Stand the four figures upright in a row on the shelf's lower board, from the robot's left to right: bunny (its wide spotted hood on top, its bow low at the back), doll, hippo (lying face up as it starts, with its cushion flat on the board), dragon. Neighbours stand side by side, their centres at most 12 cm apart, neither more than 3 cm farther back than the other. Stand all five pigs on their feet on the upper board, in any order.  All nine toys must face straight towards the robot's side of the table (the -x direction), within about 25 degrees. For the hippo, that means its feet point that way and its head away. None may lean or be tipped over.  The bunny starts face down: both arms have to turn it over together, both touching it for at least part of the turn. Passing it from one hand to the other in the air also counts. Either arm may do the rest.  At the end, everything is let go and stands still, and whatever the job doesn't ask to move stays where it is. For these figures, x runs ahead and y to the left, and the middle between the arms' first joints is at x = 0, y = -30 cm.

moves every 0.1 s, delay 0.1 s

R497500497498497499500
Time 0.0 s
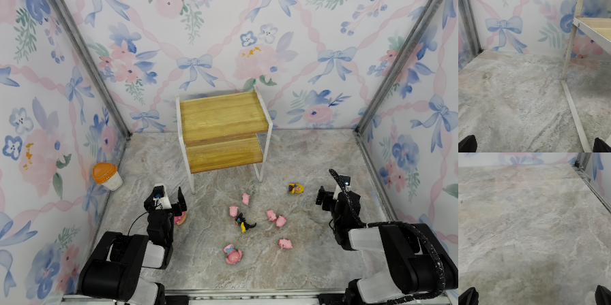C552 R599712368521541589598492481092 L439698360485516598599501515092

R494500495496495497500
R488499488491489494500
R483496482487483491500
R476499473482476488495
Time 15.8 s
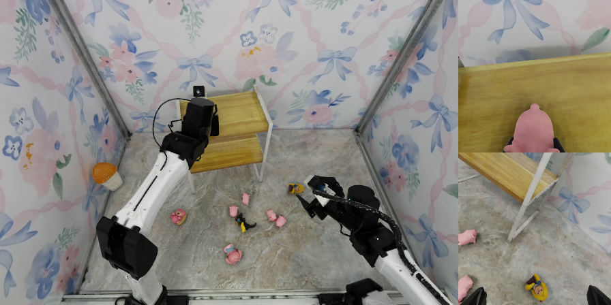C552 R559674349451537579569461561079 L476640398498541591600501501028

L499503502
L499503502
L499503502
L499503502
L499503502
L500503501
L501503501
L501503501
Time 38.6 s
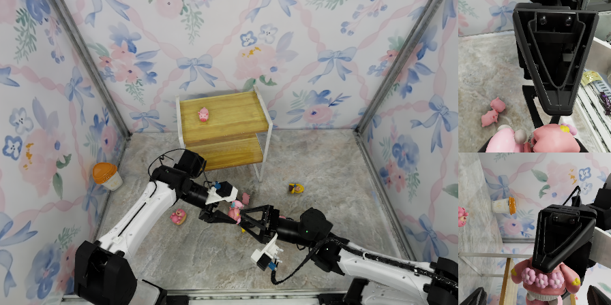C552 R505667321404504527496400499079 L505665324588541478474502403058

R483491506502500501500
R486489505
R489489504
R491489502
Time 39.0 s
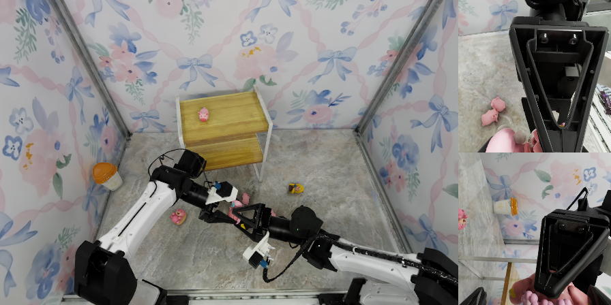C552 R501668322404505527495400500079 L505665324588542478474502403058

R494489502
R495489501
R495489501502500502495
R495488501502500502495
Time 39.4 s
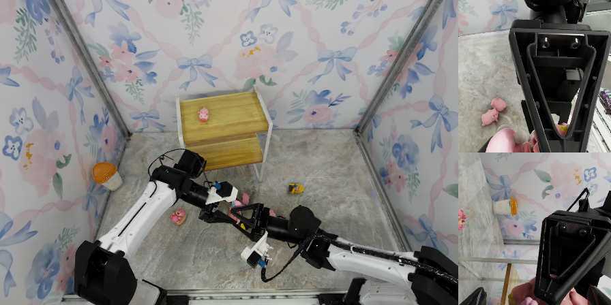C552 R500668322404505527495400499078 L505665324588542478475502403058

R496489501501499502493
R497492501501499501493
R498496501500500500493
R499499501500500500493
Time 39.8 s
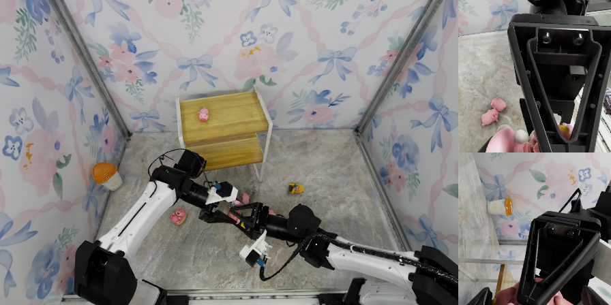C552 R499665323404503527496400498069 L505665324588542478475502403058

R500500500500500500493
R500498500500500500493
R500497500500500501493
R500497500500500501495
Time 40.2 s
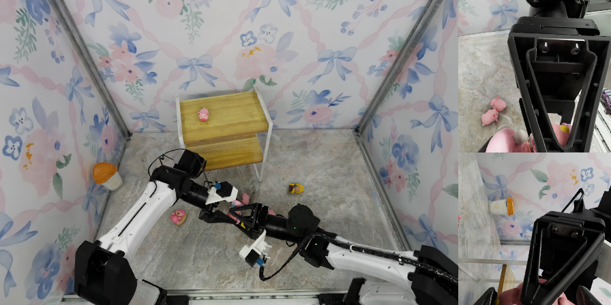C552 R499666323404504527496400499062 L505665324588542478475502403058

R500497500500500501495
R500497500500500501506
R500497500
R500497500
R500497500
R500497500 L500499500500500500515
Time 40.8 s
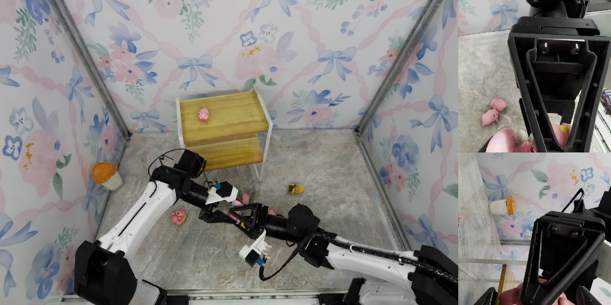C552 R499666323404504527496400499061 L505665324588542478475502403058

R500497500 L500499500500500500515
R500498500 L500499500500500500510
hold
L498499500
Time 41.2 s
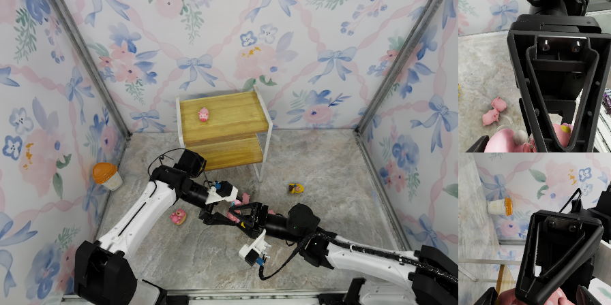C552 R499665323404503527496400498061 L505665324588542478475503403072

L495498501
L487495503
L480493505500499501500
R498501504496503501500 L467496508498495506500
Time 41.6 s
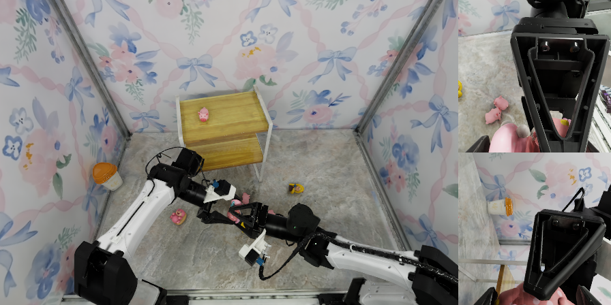C552 R499665323404503527496400499061 L503663326588542479475504403072

R496502509491506503500 L458499508497491511500
R489503522480513508500 L445509512494478520500
R484504534470520512500 L436518516493468527500
R480503547461528520500 L430521520493455529495
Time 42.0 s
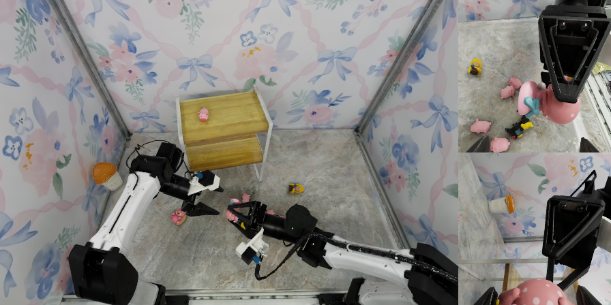C552 R497666325405504532500400510061 L489662332586550493491502400072

R482500554456534527500 L426522523494446528495
R485500560454538535500 L426521529497438521493
R489500563453540540500 L424518536500433516493
R492502562456541546500 L424512539505431508493
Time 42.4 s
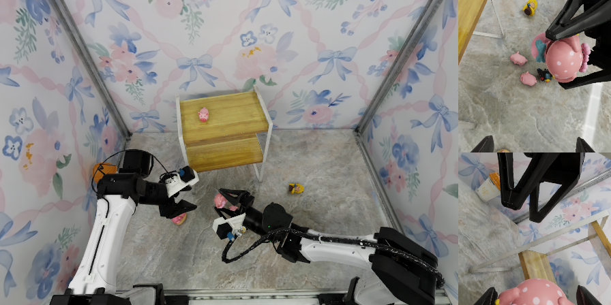C552 R488669339418503558528415545061 L468666337566569530541501409064

R494504561458541549500 L424505541510430503493
R492506556464539551500 L425501537515431497493
R491509553468537550500 L427496534520433493493
R489514550477530541500 L435498527520442492493
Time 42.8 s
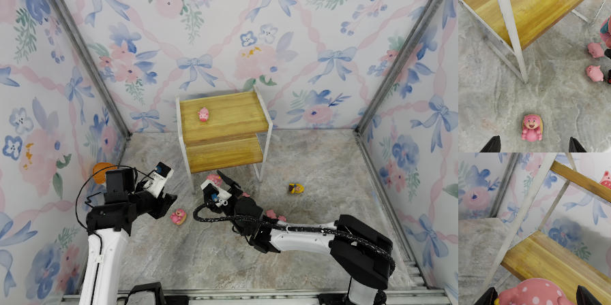C552 R481668356445499584577460550061 L448670343532568566587506451054

R488518547483523532500 L443500521520450492494
R493521538489515519500 L458501514516464494500
R496521530493509509500 L470503509512474496500
R502517520496506502500 L479496507510483499500
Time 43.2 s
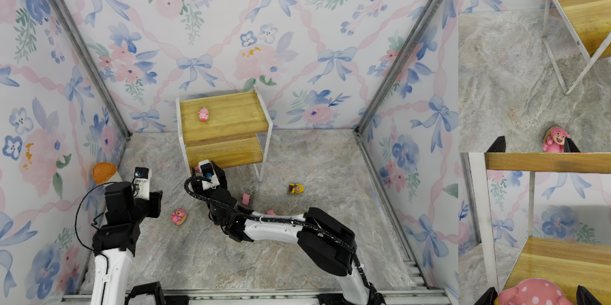C552 R474669368464497593593496536061 L435675346506559580600502492047

R503514513497504499500 L484493507508489501500
R502513507498503498500 L488492506507492502500
R500513505498502497500 L490494505506494502500
R500513505498502496500 L490495504505494502500
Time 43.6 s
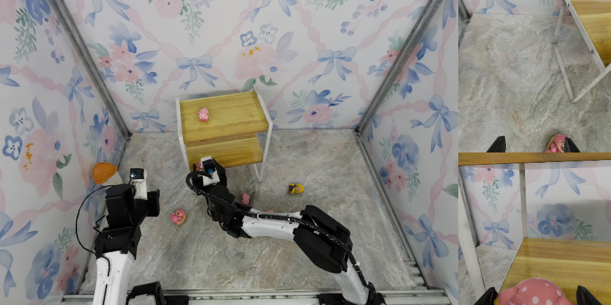C552 R475670371467497594594501533061 L433675346501557582600500499047

R500513505498501496500 L491496504505495502500
R500513504498501496500 L492496503504496502500
R501509503499501497500 L494496503503497502500
R501504502 L497497502502498501500
